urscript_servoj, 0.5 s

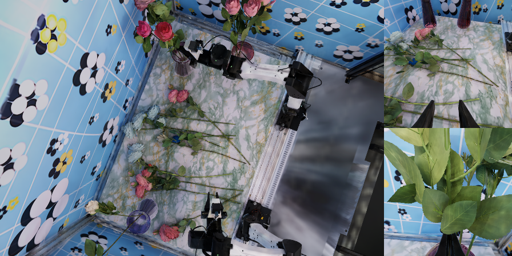R joints 1 110 81 26 0 -7, 594 -300 288, 100 1 -5, 1 -99 12, 2. L joints 15 71 58 -67 62 79, 245 216 220, 31 -83 -46, -94 -34 0, 29. Camera 405 40 1210, 2 -6 -100, -93 -36 0
servoj([0.0116, 1.9134, 1.4065, 0.4618, 0.0005, -0.1205]) # right
rq_move(251) # right
servoj([0.2682, 1.2381, 1.0159, -1.1723, 1.0841, 1.3840]) # left
rq_move(174) # left

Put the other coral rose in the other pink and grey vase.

servoj([0.0189, 1.9558, 1.3479, 0.5699, 0.0093, -0.1468]) # right
rq_move(255) # right
